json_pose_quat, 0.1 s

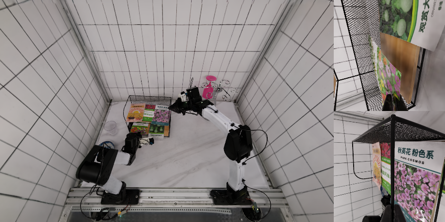R 452 29 244, 29 82 -49, -2 -50 -86, 5. L 366 242 71, 90 -6 -44, -44 3 -90, 5. Camera -124 47 889, 65 0 -76, 0 -100 0
{"right": {"position": [0.452, 0.029, 0.244], "rotation": [0.491, -0.858, 0.084, -0.124], "gripper": 0.005}, "left": {"position": [0.366, 0.242, 0.071], "rotation": [0.360, -0.579, 0.620, -0.388], "gripper": 0.005}}

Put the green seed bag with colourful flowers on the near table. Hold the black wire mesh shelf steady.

{"right": {"gripper": 0.000}, "left": {"position": [0.373, 0.243, 0.079], "rotation": [0.369, -0.580, 0.612, -0.391], "gripper": 0.000}}
